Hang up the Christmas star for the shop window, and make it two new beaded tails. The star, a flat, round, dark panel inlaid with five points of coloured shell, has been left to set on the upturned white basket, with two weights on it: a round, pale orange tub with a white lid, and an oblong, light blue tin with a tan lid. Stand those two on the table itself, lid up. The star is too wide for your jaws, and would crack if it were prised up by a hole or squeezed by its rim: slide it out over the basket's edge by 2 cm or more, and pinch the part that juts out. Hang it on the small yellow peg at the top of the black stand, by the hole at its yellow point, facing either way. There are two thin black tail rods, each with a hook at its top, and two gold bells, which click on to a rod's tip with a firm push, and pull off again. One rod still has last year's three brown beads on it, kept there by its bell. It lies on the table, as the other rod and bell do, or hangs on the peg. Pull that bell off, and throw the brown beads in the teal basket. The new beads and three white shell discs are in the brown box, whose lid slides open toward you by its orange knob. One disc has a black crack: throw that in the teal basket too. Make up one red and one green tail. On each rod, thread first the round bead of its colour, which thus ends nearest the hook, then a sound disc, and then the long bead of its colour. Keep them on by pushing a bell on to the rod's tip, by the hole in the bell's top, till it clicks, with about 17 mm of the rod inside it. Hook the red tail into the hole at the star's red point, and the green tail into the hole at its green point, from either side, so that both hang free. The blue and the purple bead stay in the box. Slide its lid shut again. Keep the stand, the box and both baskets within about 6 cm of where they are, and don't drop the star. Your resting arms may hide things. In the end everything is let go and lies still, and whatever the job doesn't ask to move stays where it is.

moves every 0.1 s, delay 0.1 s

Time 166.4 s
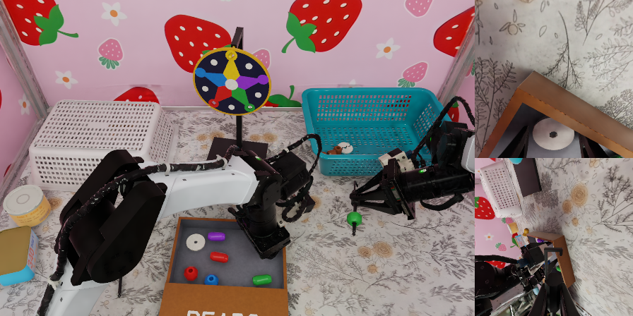C546 R559649364422559520553580470014 L517678354512599507549500413050

hold
hold
L500500500500499500482
L500500500500499500482
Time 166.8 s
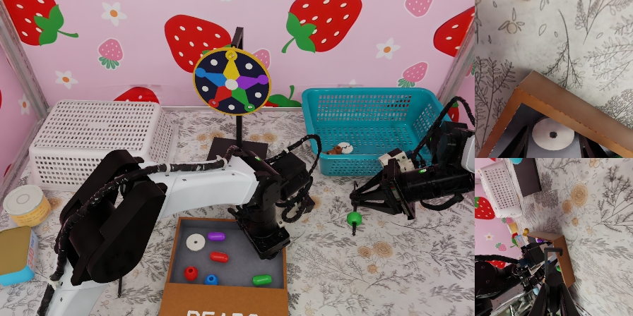C546 R559649364422559520553579470014 L517678354512599507549500413046

L499499500500499500490
L499500501500499500494
L499500500500499500494
L499499500500500500494
L499484500500500500504
L499470500
L500464501
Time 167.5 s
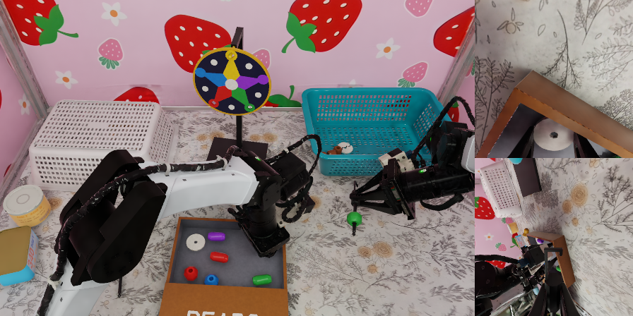C546 R559649364422559520553579470014 L517678353511599506549500413039

L500452503504502498500
L500444504507504497500
L495443505513507496500
L493444508518511495500
